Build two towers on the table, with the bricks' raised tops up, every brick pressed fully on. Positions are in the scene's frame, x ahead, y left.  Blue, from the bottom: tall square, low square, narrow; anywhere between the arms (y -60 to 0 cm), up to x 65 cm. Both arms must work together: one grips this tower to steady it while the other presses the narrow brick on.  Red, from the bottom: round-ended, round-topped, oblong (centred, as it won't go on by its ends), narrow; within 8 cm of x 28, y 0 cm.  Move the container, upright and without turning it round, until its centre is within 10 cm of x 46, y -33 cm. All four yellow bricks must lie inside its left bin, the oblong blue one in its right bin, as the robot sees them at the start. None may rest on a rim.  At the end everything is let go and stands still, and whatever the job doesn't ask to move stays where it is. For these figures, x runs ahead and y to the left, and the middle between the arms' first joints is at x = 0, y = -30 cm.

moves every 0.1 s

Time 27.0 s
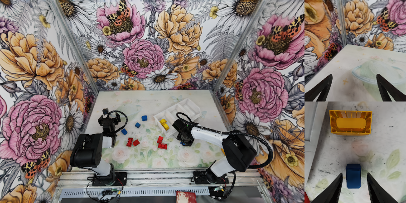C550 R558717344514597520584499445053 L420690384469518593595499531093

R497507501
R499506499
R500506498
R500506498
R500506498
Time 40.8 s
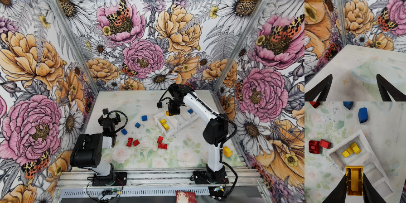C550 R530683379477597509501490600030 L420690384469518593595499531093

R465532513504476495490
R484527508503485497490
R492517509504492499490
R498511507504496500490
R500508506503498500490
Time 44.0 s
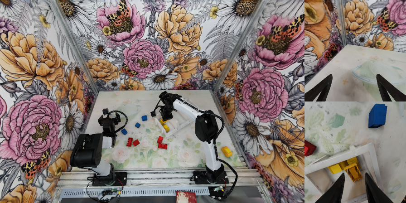C550 R520703382480598508478487597044 L420690384469518593595499531093

R539442477498515498500
R557439467498522497500
R572446459498527497500
R577459454497530496500
R578480453495532496500
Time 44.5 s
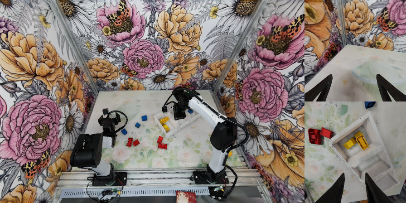C550 R540684372484598511501489599044 L420690384469518593595499531093

R577492453495532496500
R576499454495532496500
R574499455496532497500
R573500456497532497505
R573501455496531497505
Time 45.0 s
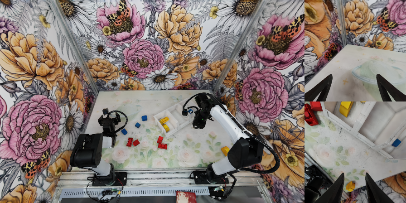C550 R574683355494599509546495589047 L420690384469518593595499531093

R572503454496531498500
R571504453495530498500
R568512453495528498500
R566519454495525499500
R560533456495522499500
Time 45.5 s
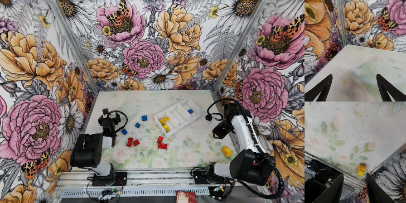C550 R604687337498600503581500559049 L420690384469518593595499531093

R556543461496519499500
R547545470498514499500
R543542479500511498500
R533533488501507497500
R525526493501504497500
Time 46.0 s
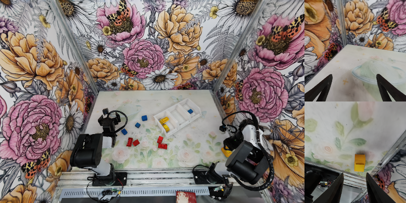C550 R622703325497600497593503537049 L420690384469518593595499531093

R514514497502500497500
R506508500
R501505499
R499504497
R498504496
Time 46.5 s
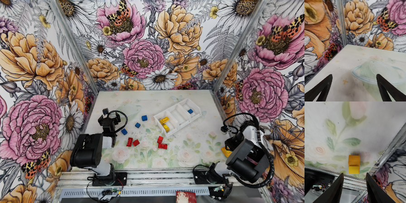C550 R625705326500600500593500537049 L420690384469518593595499531093

R497504496
R498503496
R499501498
hold
hold
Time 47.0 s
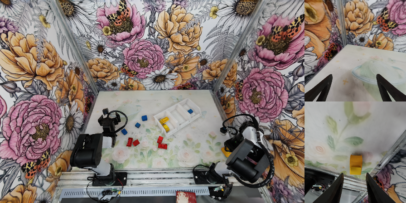C550 R624706325499600499592501538049 L420690384469518593595499531093

R500498500
hold
hold
hold
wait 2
R501506498500502501500
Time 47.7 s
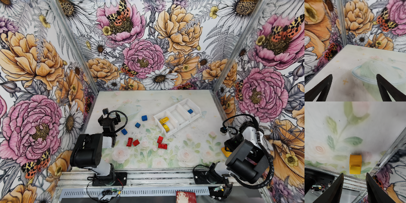C550 R625706325500600499592501538049 L420690384469518593595499531093

R502513497500504501500
R502524497500504501500
R502532500500503500500
R503527503
R505519505
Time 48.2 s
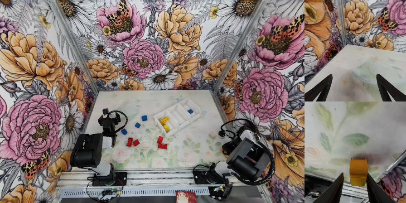C550 R624714322498600497593503536049 L420690384469518593595499531093

R506508507502502499500
R505505505
R502504503
R500504501
R499504501
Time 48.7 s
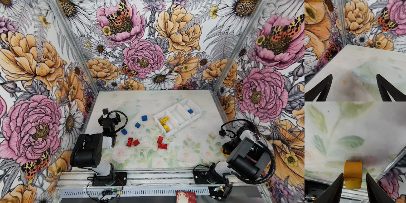C550 R625715324500600500593500536049 L420690384469518593595499531093

R499504501
R499504501499502501472
R499502501500501501472
R500501501500501500485
R500500500500501500491
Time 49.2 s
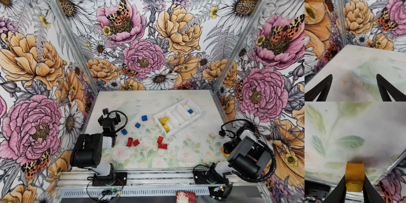C550 R625716324499600499594501534031 L420690384469518593595499531093

R500500501500500500491
R500500501500500500491
R500489501
R500477500
R492454504501495500490
R485434510502491498490
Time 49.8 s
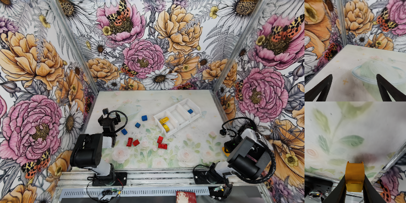C550 R625713324498600498594502534031 L420690384469518593595499531093

R463431519503480497490
R443438522502472498490
R427456521500466499490
R425466522500464499490
R426474525502464498490
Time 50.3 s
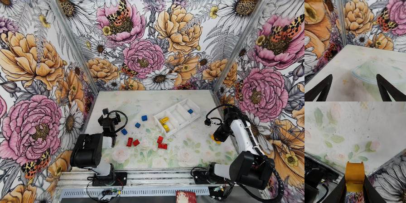C550 R600691338501600505568496574031 L420690384469518593595499531093

R429478530504464497490
R430483534505464497490
R430486538506463497490
R430487541508462497490
R429486544510461498490
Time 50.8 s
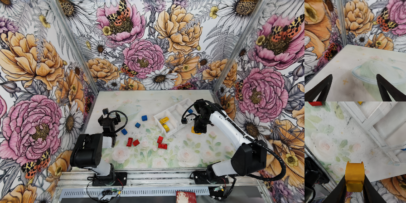C550 R569688350500600507521493598031 L420690384469518593595499531093

R427487546511459499490
R426488547511457500490
R426494546511457500490
R426499544510456501490
R436503537509461501490
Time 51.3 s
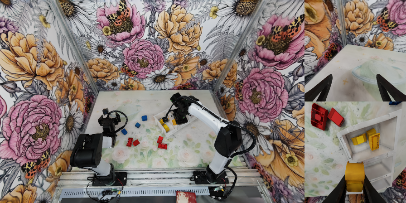C550 R539689366494599514470485594031 L420690384469518593595499531093

R445504532508465502490
R464503521507476502490
R477502514506484502490
R488501507505490502490
R492502505504493502490
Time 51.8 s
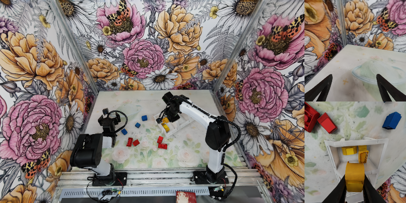C550 R529693373489598517449480584031 L420690384469518593595499531093

R494507503502495501490
R495509501501496501490
R495520501501496501490
R495531501501497501490
R496534501501497501490
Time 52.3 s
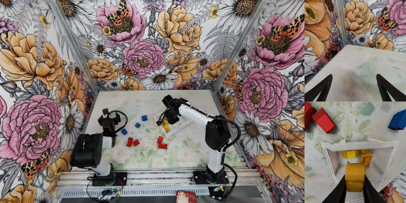C550 R529699372489598516448480583031 L420690384469518593595499531093

R494529503502497501490
R492515506503497502490
R492505506504497502490
R492499505503497502490
R494499502502497501490
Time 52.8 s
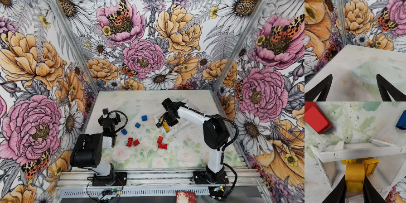C550 R529706373489598517448479583031 L420690384469518593595499531093

R496499501501497501490
R496499500501497501490
R497499500
R498500500
R499500499
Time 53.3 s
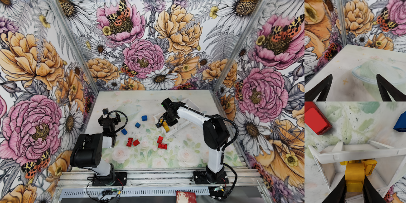C550 R528706373487598518447478582031 L420690384469518593595499531093

hold
hold
hold
hold
hold
R500499500500500500514
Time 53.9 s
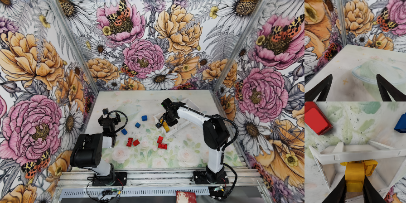C550 R528706373487598518446478581032 L420690384469518593595499531093

R500498500500500500514
R500486500500500500511 L513502496497504498500
R500475500 L525505491493507497500
R513458496499512501500 L544508484488512494493
R526445492499523503500 L557513478483516493493
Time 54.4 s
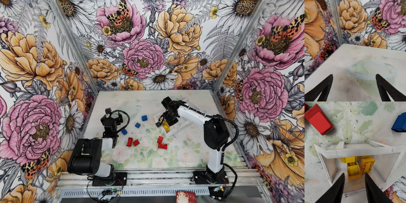C550 R528702372488598517449480583044 L429688383478522595597498523089

R553452480497544505500 L567524471476518493490
R574461473496561507500 L572533467470519494493
R589476468495573507500 L576535465467519495491
R591488466493578507500 L574531466467518497494
R581492470495574507500 L572529464468516500491
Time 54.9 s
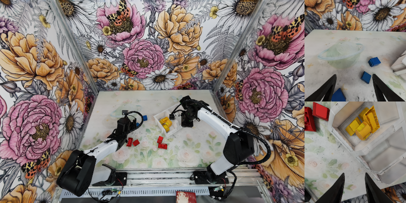C550 R556691362493598518520484597044 L462694373508550586600493494074

R573492473497570507500 L571529462468515503493
R555491480498555505500 L570530461468514506490
R540492485499543504500 L567530462468513509494
R523495492500526502500 L564527462470512511491
R512498494500515500500 L563525462472511513494
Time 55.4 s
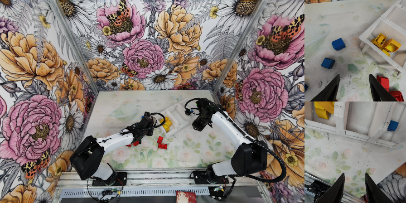C550 R574689356497598518569489571044 L492700362523574563596493473062

R507497496500508499500 L554523464476509513493
R506496498501506499500 L543521467479508514500
R506495498501505499500 L529518472483505513495
R506495499501504498500 L522515476486504512500
R504496499501503499500 L509511483490502510500
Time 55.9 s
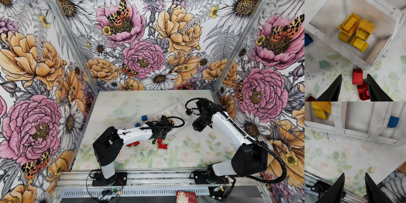C550 R575689355498599517573490567044 L515705353520589542592498461053

R503496500 L499508488493500507500
R502497501 L493507492495499506500
R501498501 L493505494496499504500
R501498501 L495504496497499503500
L496503496497499503500
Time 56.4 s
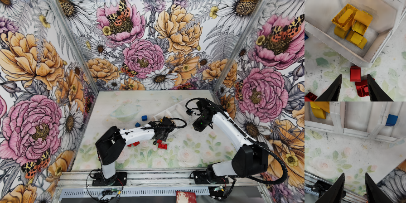C550 R575688355499598517574489566044 L515706350517591538592500460053

L497503497498499503500
L498502498
L498502499
hold
hold
